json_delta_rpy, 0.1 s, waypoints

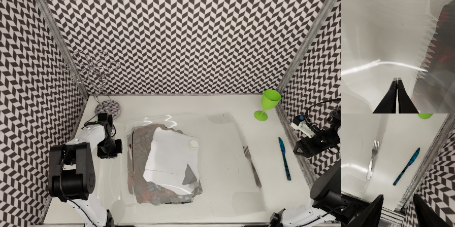R 279 -454 173, 22 11 -97, 43 -90 0, 62. L 317 329 43, 7 -2 -100, 18 -98 3, 0. Camera -109 67 878, 63 0 -78, 0 -100 0

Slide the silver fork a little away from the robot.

{"right": {"position": {"x": 0.1, "y": 0.3, "z": 0.1}, "rotation": {"roll": 0.0, "pitch": 0.0, "yaw": 0.1}, "grip": 0.64}, "left": {"position": {"x": -7.8, "y": 2.8, "z": -17.0}, "rotation": {"roll": 1.6, "pitch": 2.5, "yaw": 0.5}}}
